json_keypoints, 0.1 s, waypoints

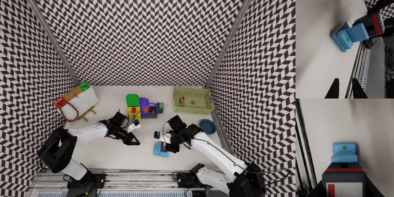R 163 -147 112, 7 38 -92, 98 -20 -1, 54. L 185 23 92, -25 -79 -57, -61 -33 72, 20. Camera -111 -40 878, 63 0 -78, -1 -100 0
{"right": {"points": [154.7, -192.7, 222.8, 127.0, -139.2, 112.6, 199.6, -154.1, 112.1]}, "left": {"points": [214.9, 117.3, 159.8, 173.3, 16.3, 106.2, 197.4, 29.6, 77.3]}}

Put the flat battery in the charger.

{"right": {"points": [155.3, -192.3, 220.2, 129.4, -138.0, 110.8, 197.2, -151.4, 109.9]}, "left": {"points": [215.2, 116.8, 160.6, 173.5, 15.7, 107.2, 197.7, 29.0, 78.3]}}
